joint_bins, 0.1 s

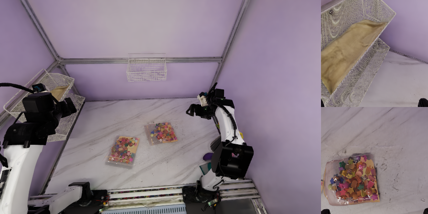R joints -13 92 89 -60 -30 -5, 387 -297 232, 48 40 -78, 10 -91 -41, 92. L joints 0 62 87 -52 -27 -12, 292 380 407, 79 45 -41, 49 -87 -1, 92. Camera -116 -64 842, 67 -3 -74, -3 -100 2

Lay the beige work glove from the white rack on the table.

128 131 133 121 126 126 255 128 128 127 129 129 129 255
